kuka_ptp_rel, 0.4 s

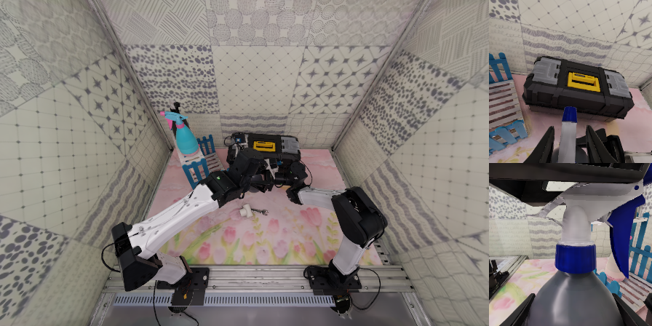R joints 27 107 56 61 -62 9, 341 28 241, 3 100 8, 100 -3 -2, 72. L joints -50 87 86 -27 -39 -30, 364 45 342, 92 -13 -38, -5 -98 21, 32. Camera -46 61 801, 64 0 -77, 0 -100 0

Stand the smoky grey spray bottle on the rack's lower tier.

R: PTP_REL {A1 -0.05, A2 0.19, A3 -0.04, A4 0.05, A5 -0.19, A6 0.01}
R: GRIP(66.0)
L: PTP_REL {A1 0.06, A2 -0.17, A3 -0.32, A4 0.37, A5 0.18, A6 -0.03}
L: GRIP(14.1)
